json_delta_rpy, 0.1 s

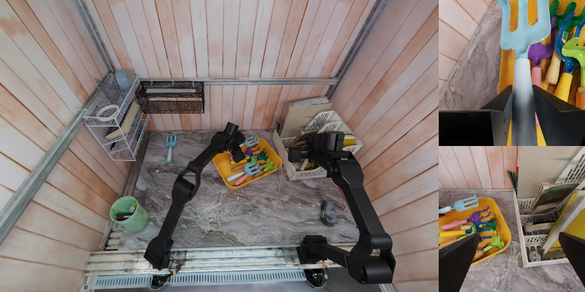R 349 -306 293, 79 1 -62, 1 -100 0, 86. L 521 -45 108, 49 -42 -76, -84 -45 -30, 17. Camera -111 67 892, 63 -2 -77, -2 -100 0

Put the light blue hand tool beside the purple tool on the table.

{"left": {"position": {"x": 15.0, "y": 44.4, "z": -1.8}, "rotation": {"roll": 0.2, "pitch": 1.1, "yaw": 9.2}, "grip": 0.00}}
